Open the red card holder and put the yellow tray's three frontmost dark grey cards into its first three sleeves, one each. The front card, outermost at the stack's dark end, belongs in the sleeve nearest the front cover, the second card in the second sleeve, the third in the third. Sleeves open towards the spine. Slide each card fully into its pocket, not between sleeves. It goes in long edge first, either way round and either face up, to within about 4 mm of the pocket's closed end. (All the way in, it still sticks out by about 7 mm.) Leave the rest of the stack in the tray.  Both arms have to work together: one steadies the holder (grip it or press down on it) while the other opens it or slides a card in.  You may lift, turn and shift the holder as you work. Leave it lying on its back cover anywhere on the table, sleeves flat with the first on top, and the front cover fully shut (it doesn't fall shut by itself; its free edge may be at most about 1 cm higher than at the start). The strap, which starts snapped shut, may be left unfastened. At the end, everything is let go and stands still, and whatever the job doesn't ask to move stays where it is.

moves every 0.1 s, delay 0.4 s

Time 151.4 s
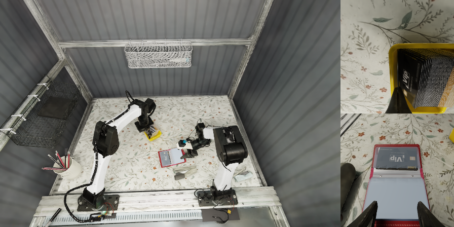C551 R512718346422560482477499597054 L457710382496600501586503551000

R506510499500500494500 L498469501
R506510499500500494500 L498451501
R506510499500500495500 L498457501
R506510499500500495500 L496476496
R506510499500500495500 L493499490494500503500
R506510499500500494500 L494504492495500502500
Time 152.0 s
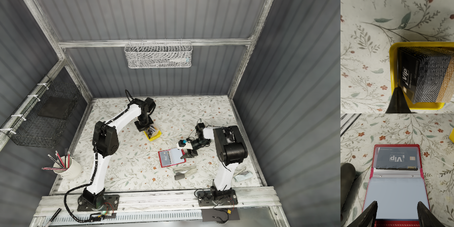C551 R512718346422560482477499597054 L458704383497600503586500551000

R506510499500500495500 L496503496497500501500
R506510499500500495500 L497503498
R506510499500500494500 L497503498
R506510499500500494500 L498503499
R506510499500500495500 L499503500
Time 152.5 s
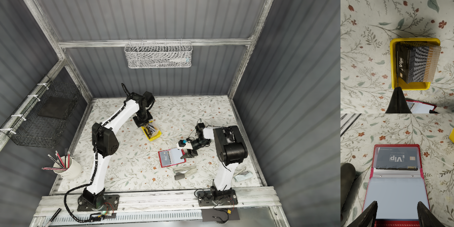C551 R512718346422560482477499597054 L457697382498600504586500551000

R506510499500500495500 L500503500
R506510499500500495500 L500503501
R506510499500500494500 L500503501
R506510499500500494500 L500503501
R506510499500500495500 L500503501
